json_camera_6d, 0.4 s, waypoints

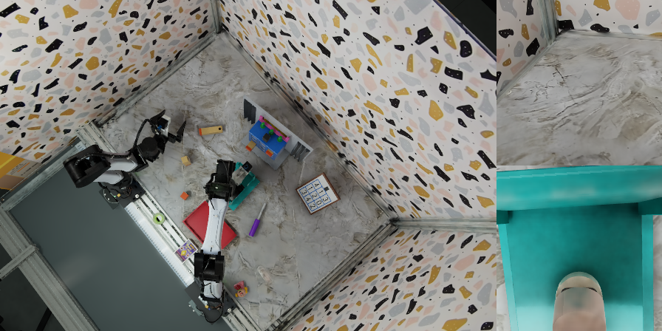R -56 72 1402, 21 -5 98, 70 71 -11, 48. L -306 -194 1435, 45 -84 31, 88 47 0, 93. Camera 1508, 0 -16 -99
{"right": {"position": [-0.056, 0.072, 1.402], "rotation": [0.686, -0.705, -0.181, 0.697, 0.708, -0.114], "gripper": 0.048}, "left": {"position": [-0.306, -0.194, 1.435], "rotation": [0.145, -0.277, -0.950, 0.882, 0.471, -0.003], "gripper": 0.093}}

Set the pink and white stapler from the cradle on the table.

{"right": {"position": [-0.051, 0.071, 1.418], "rotation": [0.680, -0.710, -0.186, 0.704, 0.702, -0.106], "gripper": 0.048}, "left": {"position": [-0.306, -0.194, 1.435], "rotation": [0.145, -0.277, -0.950, 0.882, 0.471, -0.003], "gripper": 0.093}}
